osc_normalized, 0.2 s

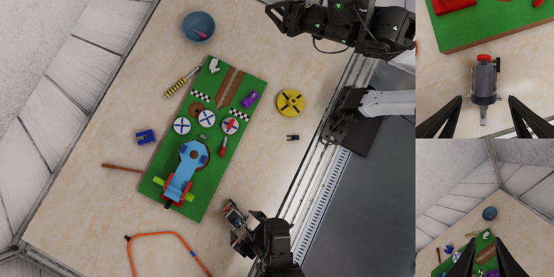R 351 -340 301, 86 -20 -47, -43 -78 -45, 33. L 150 162 58, 46 -13 -88, -29 -96 -1, 76. Camera 318 72 845, 6 -12 -99, -89 -46 0

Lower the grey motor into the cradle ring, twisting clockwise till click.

[0.000, 0.000, 0.000, 0.000, 0.000, 0.000, 0.30, -0.003, -0.001, 0.015, -0.009, -0.002, -0.001, -0.64]
